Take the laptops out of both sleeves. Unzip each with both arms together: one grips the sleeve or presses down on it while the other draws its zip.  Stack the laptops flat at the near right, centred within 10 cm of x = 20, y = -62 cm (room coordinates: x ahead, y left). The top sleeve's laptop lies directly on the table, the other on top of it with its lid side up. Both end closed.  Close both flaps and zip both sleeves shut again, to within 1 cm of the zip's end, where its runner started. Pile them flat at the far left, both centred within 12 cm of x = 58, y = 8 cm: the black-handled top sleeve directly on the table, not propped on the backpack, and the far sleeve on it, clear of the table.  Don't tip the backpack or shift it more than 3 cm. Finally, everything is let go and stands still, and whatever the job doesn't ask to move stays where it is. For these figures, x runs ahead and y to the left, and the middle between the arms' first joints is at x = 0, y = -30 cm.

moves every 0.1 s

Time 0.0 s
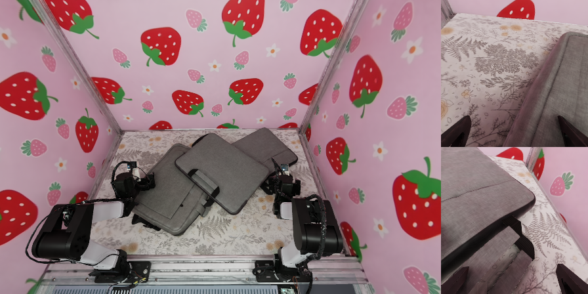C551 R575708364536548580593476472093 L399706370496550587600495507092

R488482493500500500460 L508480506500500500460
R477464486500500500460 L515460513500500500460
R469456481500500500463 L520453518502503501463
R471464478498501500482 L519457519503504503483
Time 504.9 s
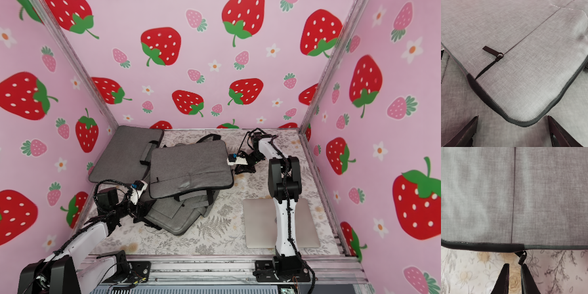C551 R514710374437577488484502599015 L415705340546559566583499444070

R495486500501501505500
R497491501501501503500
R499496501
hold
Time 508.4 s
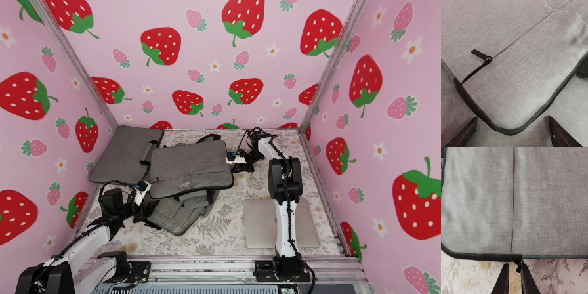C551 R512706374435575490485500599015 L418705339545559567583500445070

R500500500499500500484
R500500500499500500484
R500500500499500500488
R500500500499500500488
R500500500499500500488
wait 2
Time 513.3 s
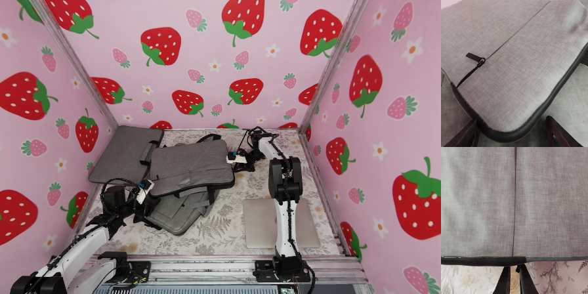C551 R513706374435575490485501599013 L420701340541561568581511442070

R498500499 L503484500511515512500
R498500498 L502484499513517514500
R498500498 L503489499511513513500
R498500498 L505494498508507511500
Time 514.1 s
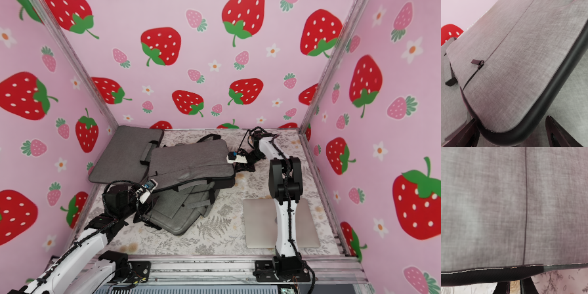C551 R513707374435575490486501599013 L420694341526560576576537446071

R496500498 L508507505500477497500
R496499498 L507506506500476496500
R496499498 L506504508501475496500
R495499498 L505499510503474495500
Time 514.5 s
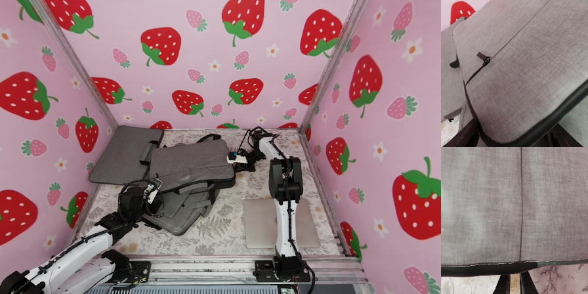C551 R513707374435576490485501599013 L421698341506563578585538462071

R495499498 L504492513505473495500
R495499498 L503488515506473495500
R495499498 L502487513507480495500
R495499498 L502488511508486495500
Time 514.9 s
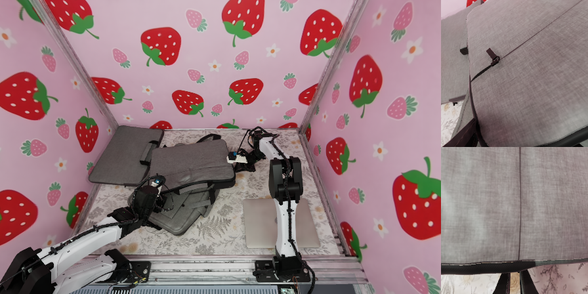C551 R513707374435576490486501599013 L421698343490563577590538480071

R495499498 L502488509508492495500
R495499498 L501488509507494496500
R495499498 L501488509507495497500
R495499498 L501489509507495497500
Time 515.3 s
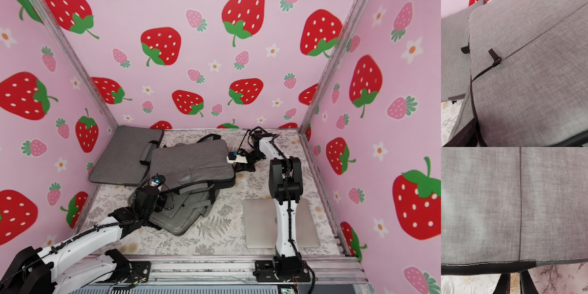C551 R513707374435576490486501599013 L422698343490563577591537482071

R495499498 L501489508507495497500
R495499498 L501489508507495497500
R495499498 L501489508507495497500
R495499498 L501489509506496497500
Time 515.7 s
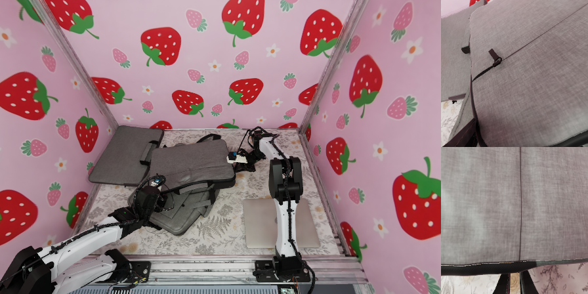C551 R513707375435576490486501599013 L422698343489563577591537482071

R495499498 L501489509506496497500
R495499498 L501489509506496498500
R495499498 L501489509506496498500
R495499498 L501490508506496497500
R495499498 L501490508506496497500
R495499498 L500489511506490498500
R495499498 L500488514506483498500
R495499498 L500487515507480497500
R495499497 L500484518509477495500
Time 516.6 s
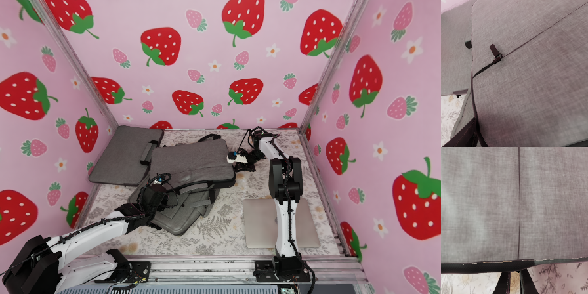C551 R513707375435576491487501599013 L421699343480565573590542488071

R495499496 L500481519512475493500
R495499496 L500480520513475493500
R495499495500497501490 L500480518514480492500
R495499494500496501490 L500480516515485491500
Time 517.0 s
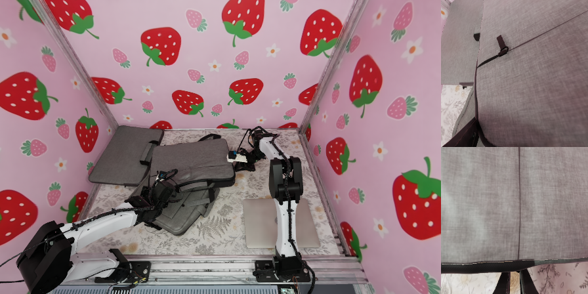C551 R513707376435576492489501599013 L421699345469565569590544499071

R495499493500496501490 L501480516515488491500
R495499493501495501490 L501481515514489492500
R495499493501495501490 L501481515514490493500
R495499494500496501490 L501482515514491493500
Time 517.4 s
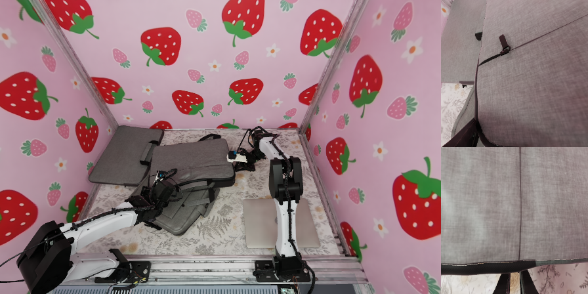C551 R513707376435576492489501599013 L421699345468565569590543502071

R495499494500496501490 L501482515514491494500
R495499494500496501490 L501482515514491494500
R495499493500496501490 L500482515514491494500
R495499493500496501490 L500482515514491494500
R495499494500496501490 L500483515514491494500
R495499494500496501490 L500483515514491494500
R495499493500496501490 L500483515514491494500
R495499493500496501490 L500483515514491494500
R495499494500496501490 L500483515514491494500
R495499494500496501490 L500500500500500500500
R495499493500496501490
R495499493500496501490
R495499493500496501490
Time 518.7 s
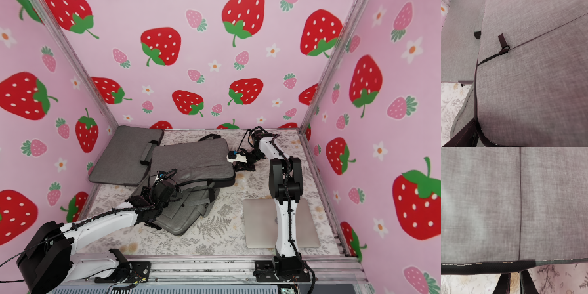C551 R513707376435576492488501599013 L421699344469566569591542501071

R495499493500496501490 L500498502
R495499493500496501490 L499498502
R498500496500498500514 L498493504508500498500
R501500500500500500510 L497488506514501497500
R509499501500500500508 L496482508517501496500
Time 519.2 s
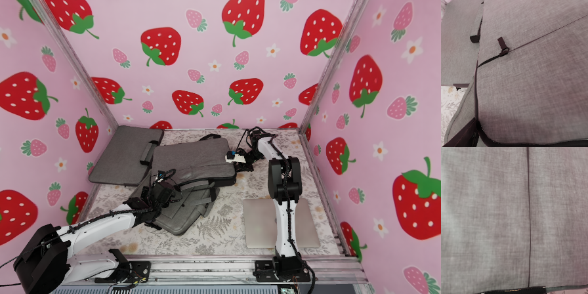C551 R511706375434574490487501599023 L423698345475564573593537499071

R525500505 L488479508518498499500
R539496506 L486477510515498501500
R550493506501501497500 L484478511513497503500
R554491506501501496500 L480482510509496505500
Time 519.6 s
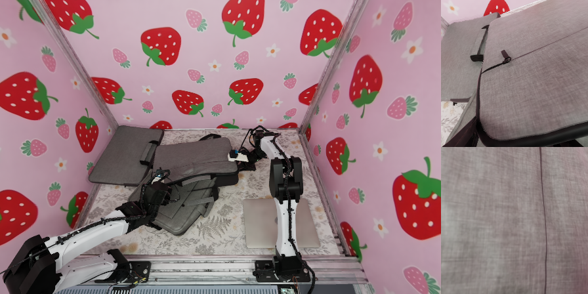C551 R515704375431572490487502599023 L427691348485556582595531496071

R554490504502501495500 L476488507506494507500
R548491503502500494500 L473492504504492508500
R541494501502499494500 L473494502504491508500
R537495502502499494500 L473494502504490508500
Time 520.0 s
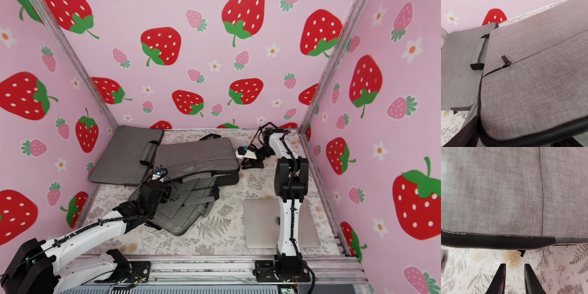C551 R522700376431571490488502599023 L427688349488553584595531493071

R535498502502500493500 L472494502503490507500
R535499503502500493500 L472495502503489507500
R535500503502500493500 L472495502503489507500
R535500503502500493500 L472494502503489507500
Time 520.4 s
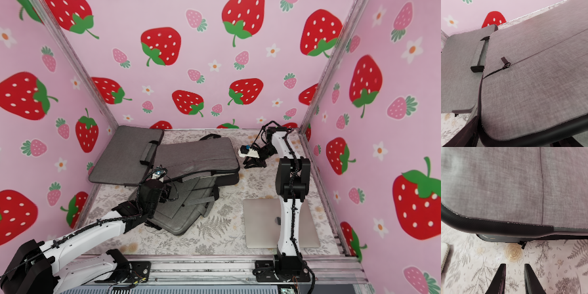C551 R525698376430571489487502599023 L427687350489553584594532492071

R535500503502501493500 L472493502504488506500
R534501502502501493500 L472493502504488506500
R531503503502500493500 L472494502504488506500
R529504503502500493500 L472495501503488506500
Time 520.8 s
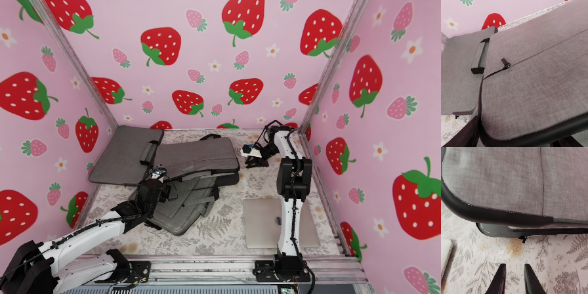C551 R527697376430571489487502599023 L427687350490552585594532491071

R527504503503500493500 L472496501503487506500
R527505503502501492500 L472497501503487506500
R527505503503501492500 L473497500503488506500
R527505503502501492500 L475498500502488506500
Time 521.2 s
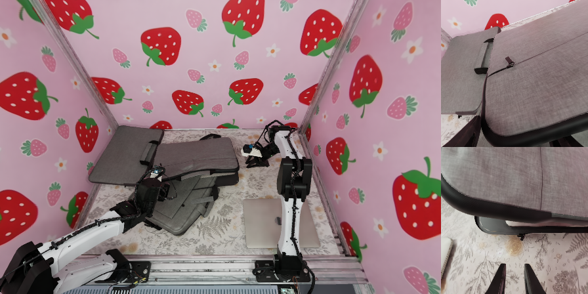C551 R528697376430571490488502599023 L425686351488551585594532494071

R525505502502500493500 L479499498502490506500
R518504501502499493500 L483500498501492506500
R509504500501499495500 L487501497500494505500
R503503499500499497500 L490502497500495504500
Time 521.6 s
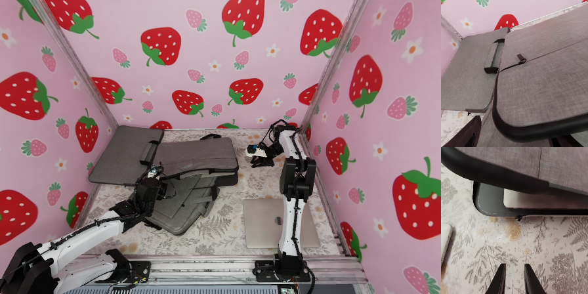C551 R534698377434575492488501599023 L421684351481549585593536501071

L493503497499497503500
L496504498
L499505498
L500505498
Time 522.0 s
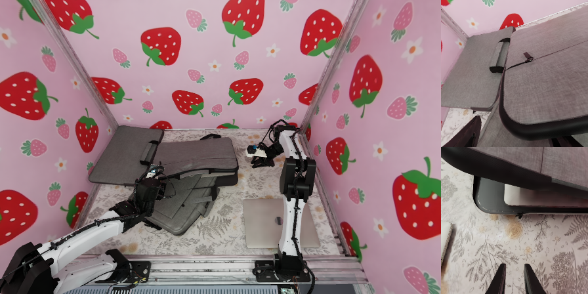C551 R534698376435575491488501599023 L420684351477548585593538503071

L501505498
L501505498
L501505498
L501504499
L502503499
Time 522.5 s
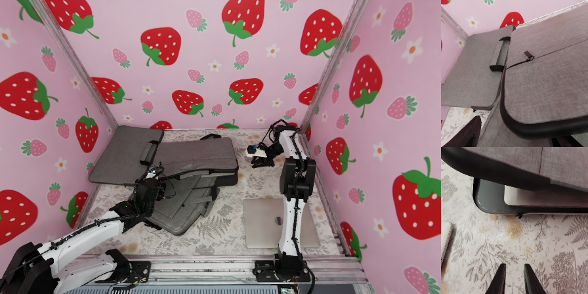C551 R534698376435575491488501599023 L420685350477548585592538503071

L502502500
L502502500
L502502500
L502501500
